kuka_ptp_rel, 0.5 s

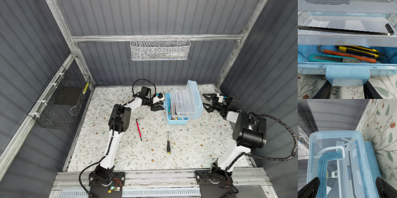R joints -23 106 56 23 -60 62, 459 -337 148, 74 64 -22, -13 -19 -97, 87. L joints -23 144 113 -21 57 46, 474 -48 62, -4 -90 -43, -100 2 3, 47. Camera -122 54 884, 63 0 -77, -2 -100 -2

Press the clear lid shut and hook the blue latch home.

R: PTP_REL {A1 0.06, A2 7.19, A3 -2.94, A4 17.77, A5 -0.02, A6 9.44}
R: GRIP(90.4)
L: GRIP(41.1)
